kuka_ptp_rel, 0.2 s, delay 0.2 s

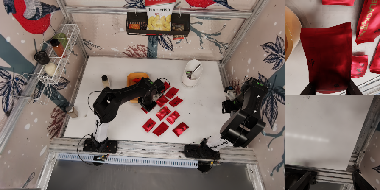R joints -32 86 74 -78 1 -44, 211 -443 158, -1 0 -100, 17 -98 -1, 61. L joints -48 111 88 -69 1 -6, 233 38 93, -4 2 -100, -67 -74 1, 42. Camera -188 40 974, 51 3 -86, 6 -100 0

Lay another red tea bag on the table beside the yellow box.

R: GRIP(60.0)
L: PTP_REL {A1 0.25, A2 1.30, A3 -3.27, A4 4.89, A5 -0.01, A6 -0.17}
L: GRIP(40.1)
